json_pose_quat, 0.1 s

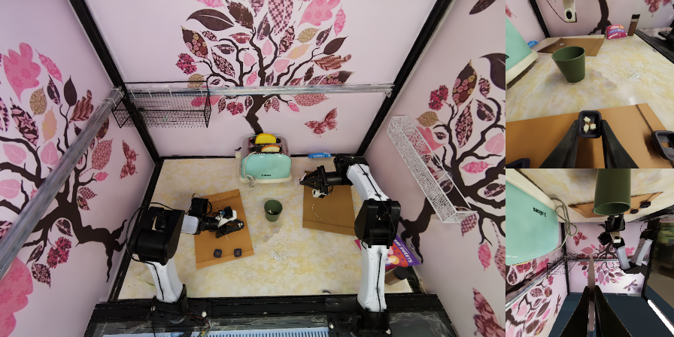R 457 -123 210, -4 98 -20, -100 -4 1, 9. L 322 140 50, 20 -90 -38, -98 -19 -7, 30. Camera -85 39 907, 65 5 -76, 8 -100 0
{"right": {"position": [0.457, -0.123, 0.210], "rotation": [0.436, -0.557, 0.540, 0.457], "gripper": 0.009}, "left": {"position": [0.322, 0.140, 0.050], "rotation": [0.333, 0.627, -0.544, 0.447], "gripper": 0.030}}

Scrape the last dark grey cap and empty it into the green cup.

{"right": {"gripper": 0.000}, "left": {"position": [0.326, 0.127, 0.086], "rotation": [0.364, 0.597, -0.581, 0.417], "gripper": 0.019}}
